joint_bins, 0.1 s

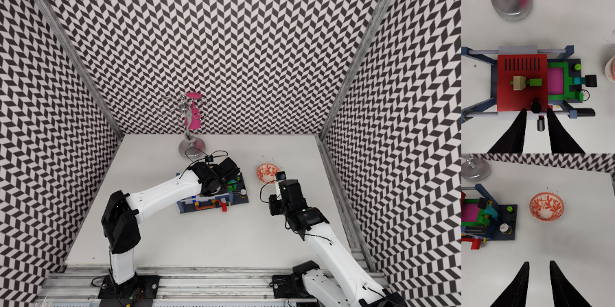R joints 18 54 38 -31 6 7, 274 -234 137, 66 11 -74, 16 -99 -1, 32. L joints -51 111 98 -62 -25 -58, 324 16 140, 47 8 -88, 17 -99 0, 30. Camera -107 -60 880, 63 0 -77, 0 -100 -1

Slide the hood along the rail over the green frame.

128 128 128 128 128 128 94 128 129 128 129 128 128 81
